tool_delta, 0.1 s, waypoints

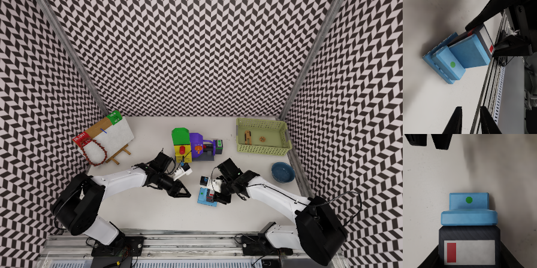R 57 806 306, -47 88 11, 20 -2 98, 54. L -65 787 296, 79 57 -24, 34 -72 -60, 20. Camera 878, 0 78 63, 100 0 0

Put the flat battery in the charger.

R477492513502490502495 L501501500500500500501
